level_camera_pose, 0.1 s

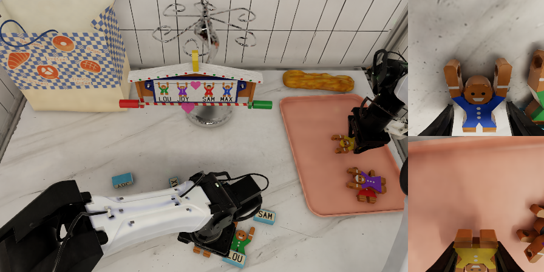R 413 673 430, -1 100 0, -1 0 -100, 44. L 11 699 179, -1 100 0, 94 1 -34, 62. Camera 714, 1 83 56, 100 -1 0
R603668358499600500499500400044 L503675295499600500594501466062

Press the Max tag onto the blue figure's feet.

R603672358498600500497500400000 L503675295499600500594501466061
